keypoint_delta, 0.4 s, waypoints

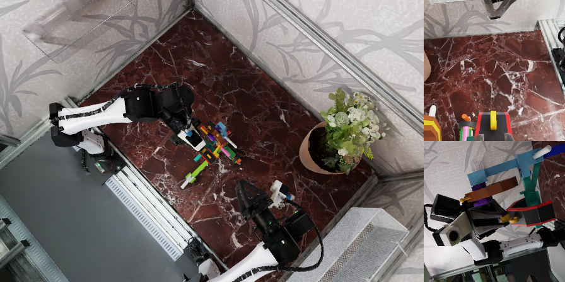R 85 810 42, -55 14 82, -13 96 -25, 46. L -29 838 158, 63 49 -61, -72 7 -69, 14. Camera 1166, 0 98 21, 100 0 0

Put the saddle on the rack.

R500500500499504499500496501 L498510506512495508492497490
